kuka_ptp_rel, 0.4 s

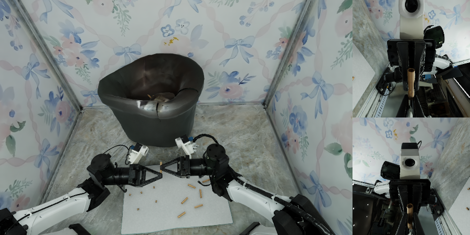R joints 34 73 33 39 -56 71, 204 -3 251, 0 100 -2, 30 -2 -95, 6. L joints -33 67 26 39 56 -71, 179 17 243, 0 -100 -1, -30 0 95, 6. Camera -115 -73 876, 66 3 -75, 0 -100 -4

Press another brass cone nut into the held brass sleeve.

R: PTP_REL {A1 -0.59, A2 0.46, A3 0.73, A4 1.30, A5 3.31, A6 0.09}
R: GRIP(0.0)
L: PTP_REL {A1 -0.61, A2 0.07, A3 -0.45, A4 -0.95, A5 3.56, A6 -0.14}
L: GRIP(4.1)
